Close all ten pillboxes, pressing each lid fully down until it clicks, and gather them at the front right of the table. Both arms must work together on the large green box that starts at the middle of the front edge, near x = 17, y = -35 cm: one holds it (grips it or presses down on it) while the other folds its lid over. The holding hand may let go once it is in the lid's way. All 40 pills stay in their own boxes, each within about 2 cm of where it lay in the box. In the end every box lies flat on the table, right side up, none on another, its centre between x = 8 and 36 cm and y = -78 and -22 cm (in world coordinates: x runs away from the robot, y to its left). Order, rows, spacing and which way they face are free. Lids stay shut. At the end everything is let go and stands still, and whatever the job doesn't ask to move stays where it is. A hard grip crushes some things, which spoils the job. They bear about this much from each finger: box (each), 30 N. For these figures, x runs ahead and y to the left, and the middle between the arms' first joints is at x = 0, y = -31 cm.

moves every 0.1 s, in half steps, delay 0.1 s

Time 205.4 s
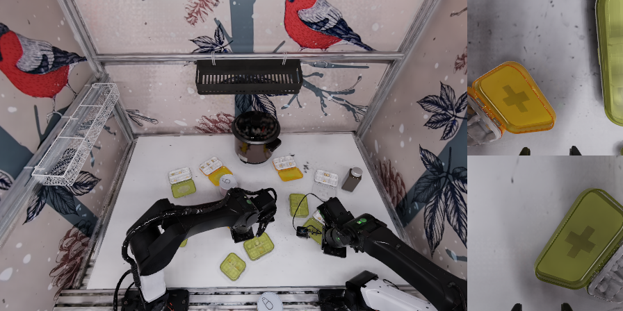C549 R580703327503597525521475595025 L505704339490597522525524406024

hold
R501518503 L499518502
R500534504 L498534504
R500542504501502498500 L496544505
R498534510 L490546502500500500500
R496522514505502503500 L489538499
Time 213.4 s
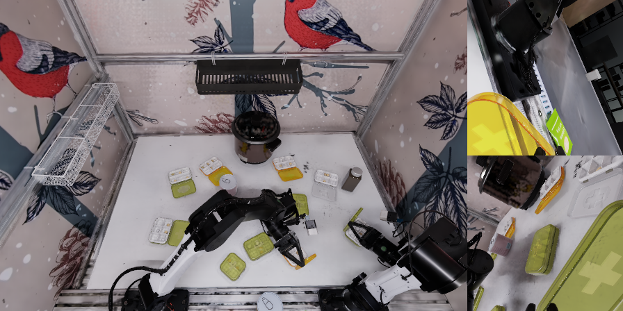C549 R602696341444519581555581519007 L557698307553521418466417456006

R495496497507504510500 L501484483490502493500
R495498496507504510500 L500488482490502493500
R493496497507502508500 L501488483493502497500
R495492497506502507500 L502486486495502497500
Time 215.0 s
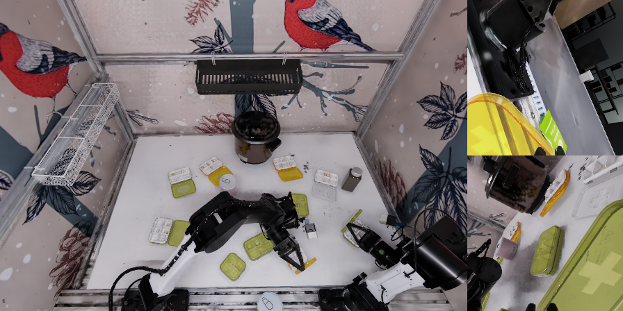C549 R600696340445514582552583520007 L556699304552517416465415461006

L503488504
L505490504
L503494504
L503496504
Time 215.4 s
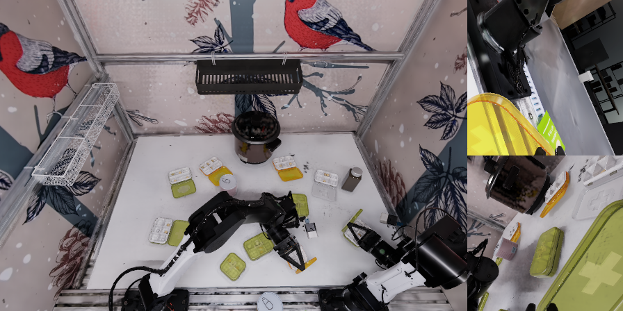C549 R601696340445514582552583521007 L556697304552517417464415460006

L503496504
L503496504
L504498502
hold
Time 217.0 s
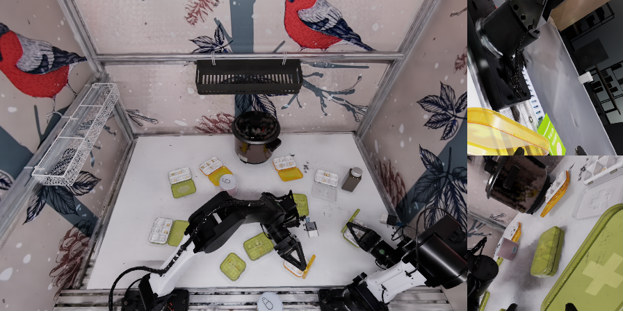C549 R600696340444514582551583521030 L557697304553516417462417460032

R502500501493500497529 L497506501503494508528
R503502504486500496529 L496508500508486515528
R506504505479500492516 L495510502513480519515
R505512504475500493500 L506508511521478516500
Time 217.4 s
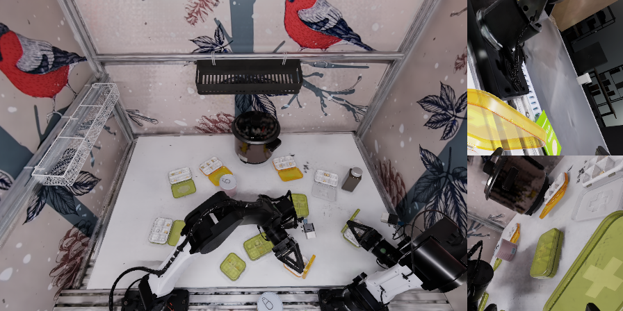C549 R602694341446517582554582519059 L553697302555518418470413460059

R505518504463500494500 L519510516527482522500
R506520507453502491500 L522518515532486530500
R511520510449504487500 L520524509532490539500
R520518514448506484500 L514522507535492543500
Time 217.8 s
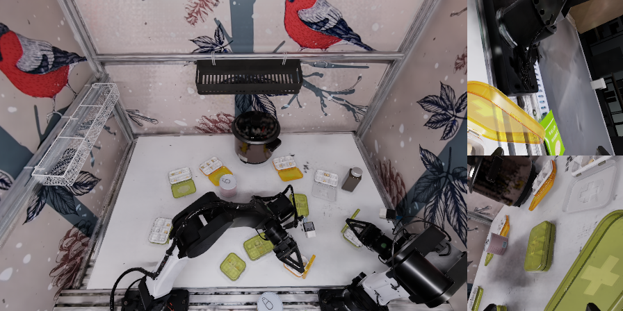C549 R601695342445532577557582506059 L556696304557533425482416449059

R526520515446510484500 L508520506536492546500
R526522515444512483500 L501524507535490547500
R525524512444516483500 L498526510534488549500
R526526510445518481500 L499526513536488550500
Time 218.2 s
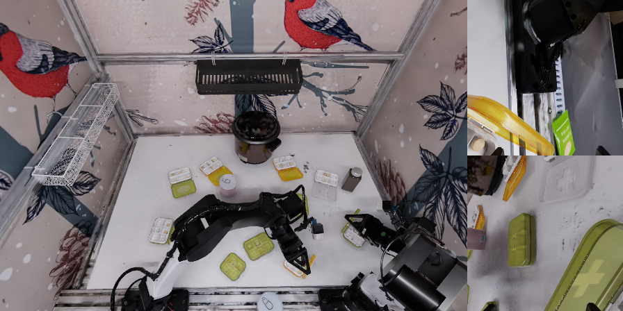C549 R602696345448554567563577487059 L558697304550553432499422438059

R529526509446520479500 L498526514537486548500
R531526510448522478500 L500530515537486548500
R534524512449522476500 L498540514536484550500
R532526511449524476500 L497544516536482550500
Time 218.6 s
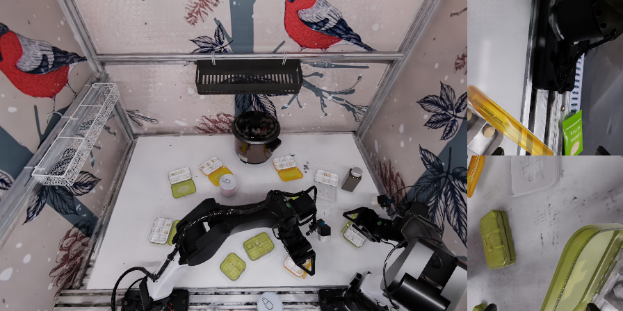C549 R603699346456572553568566467059 L560695304542571444515434427059

R533526509450526474500 L496554518537482553500
R534524507451526473500 L493568519536480555500
R536518499452528471500 L488570521538478555500
R534514494453528469500 L482568520539476554500
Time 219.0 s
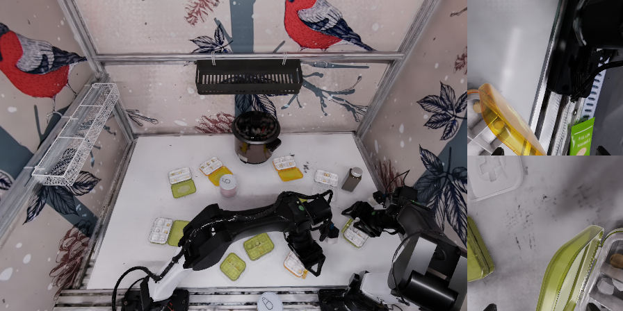C549 R605701348466587536571549449059 L562697305531585458530449419059

R536514484460528472500 L475560530535476547500
R540514475464530477500 L472556540531476543500
R551512462475528484500 L462552566521478534500
R556506456483522490500 L453548586514482526500
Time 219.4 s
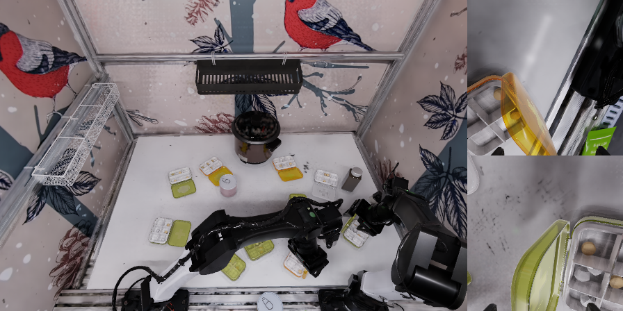C549 R607703345476595522569533436059 L560699307520594471544465417059

R548502469491516491500 L458544571510488522500
R555502464486508482500 L454544580519492525500
R560504457481502474500 L452546575529498527500
R569510453474500466500 L453552573538502531500
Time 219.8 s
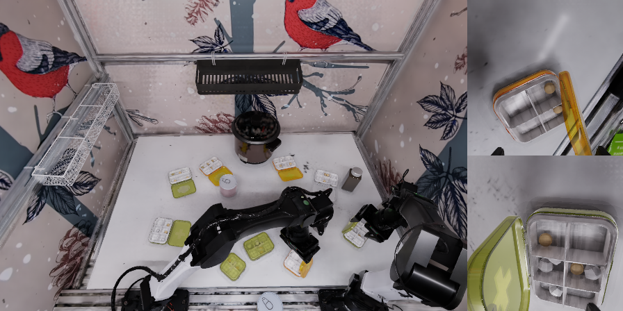C549 R613704339480596517565526429059 L554700317516596477552472420059

R573516452470500460500 L454554575544502534500
R565524464468498459500 L461562570546502535500
R562530472467500458500 L468570564545502536500
R550532483473500463500 L476572551538502531500
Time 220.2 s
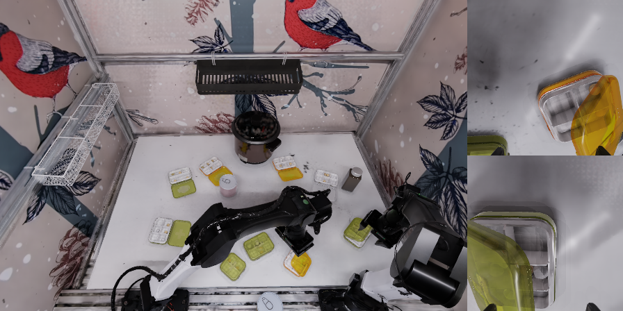C549 R620707332493600502568507427059 L550703325506600492554490417059

R540530494481502469500 L482568538532502526500
R534528498489504473500 L489562524526502521500
R527528499491506476500 L492566518522502519500
R521522499495506482500 L491568515518500517500
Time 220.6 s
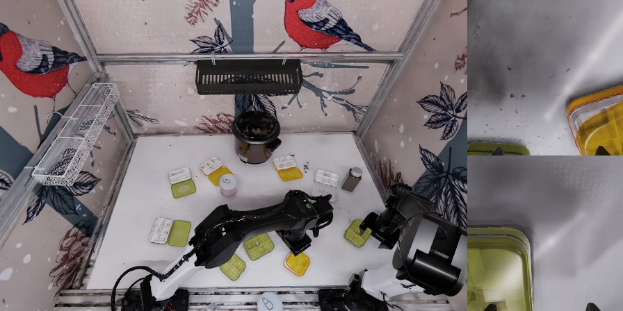C549 R622710332500600495570496429059 L549707327500600501553501415059

R515524496496506485500 L487570514514498518500
R515524496496506485500 L483562512513498515500
R513524495495506487500 L484552510511498514500
R507496490497506488500 L480510504510498511500
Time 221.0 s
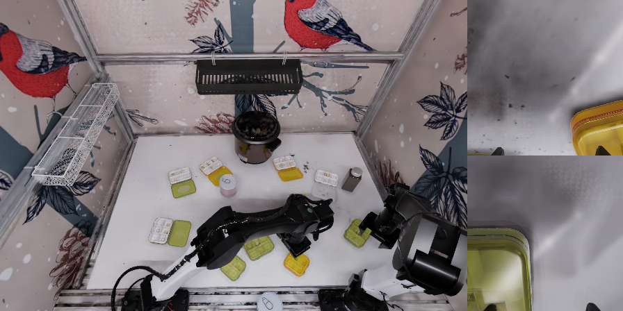C549 R622710332502600494570495429059 L549710327498600503553504415059

R500468485500506491500 L475474497507498510500
R485438513504506495500 L499442478501500507500
R474410545510506498500 L524412458497500501500
R482426549510506498500 L531424466
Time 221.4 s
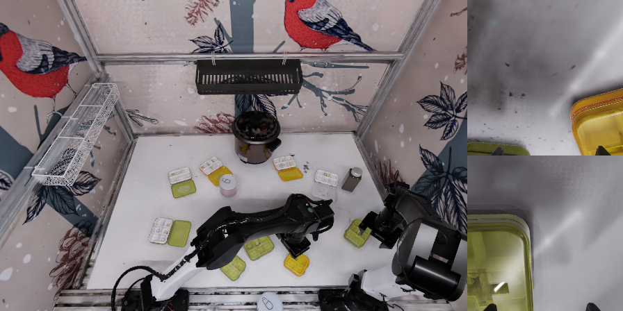C549 R620703334502600496570495429059 L551702325500600503553502415059

R491460524505508498500 L507478475498498508500
R499492493496510498500 L474536490498496523500
R502498490495508496500 L471548500500496524500
R508498497498508495500 L483542508503498517500
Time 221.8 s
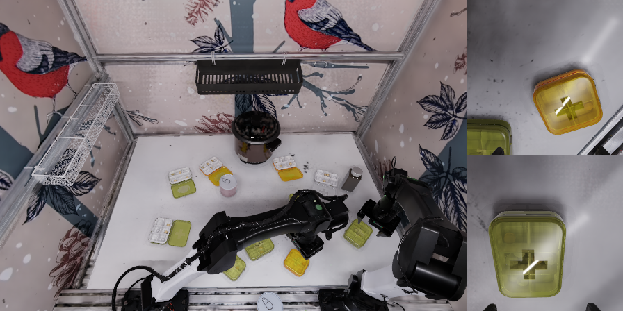C549 R617698337500600498570498429059 L553695320502600501552499415059

R511500501501508494500 L489534510505498513500
R511500501501506494500 L493530510505498509500
R508500502501502494500 L494520508506498507500
R507498503 L497508507505498503500
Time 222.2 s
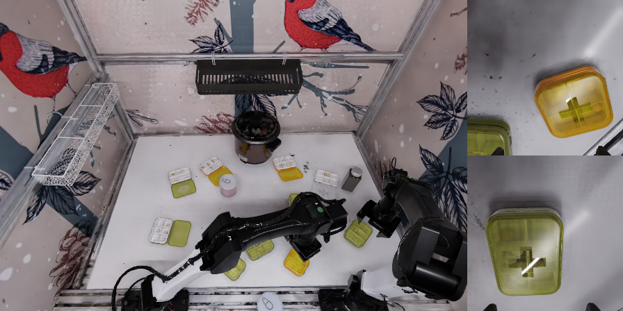C549 R617698337501600497568497427059 L552699320498600500553501415059

R507500503 L497504505
R505500503 L498504504
R504500502 L501502503
R501500503 L504498502
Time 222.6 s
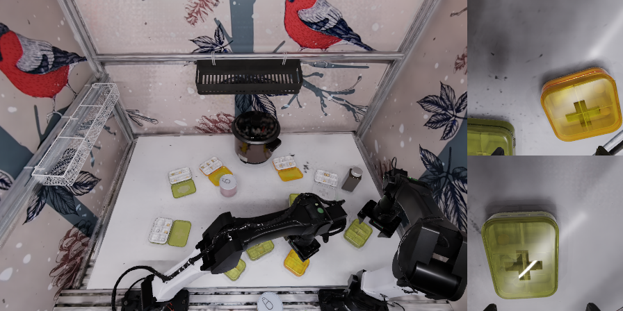C549 R618698337503600497568496427059 L551700321496600502554504416059

L504496502
L503496499
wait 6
L480494504501498503495
L460490510501496503495
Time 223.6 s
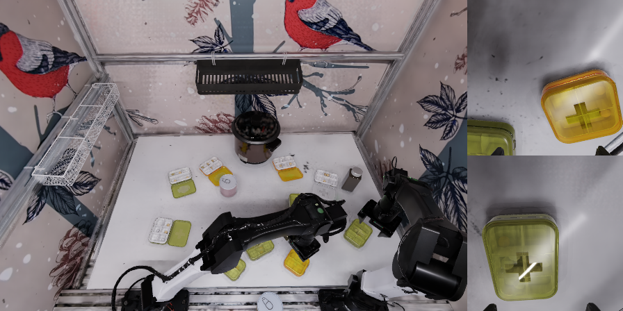C549 R618698337503600498568496427059 L552700321497600502554504416058

L434484518503492504486
L425466529506488501489
L430454536509488495494
L430458536511488494490
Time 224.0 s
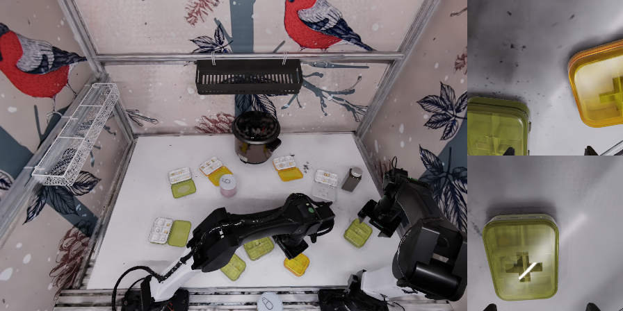C549 R618698337503600498568496427059 L539700323490599501557507418044

L426470531510490498490
L425478529509490500495
L425482529509490500491
L421484527509492500492
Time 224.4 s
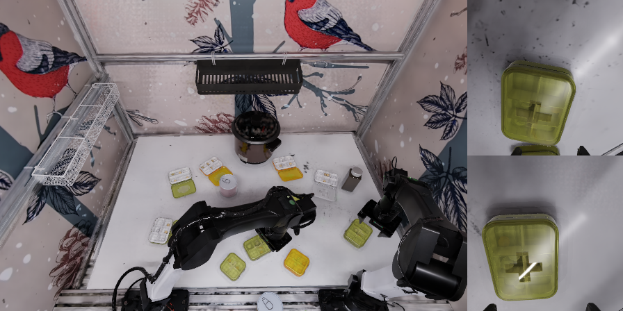C549 R618698337503600498568496427059 L526698327488599503562510422031

L423484524510494498500
L423486524510494498500
L421488523510496498500
L424490522509498500500
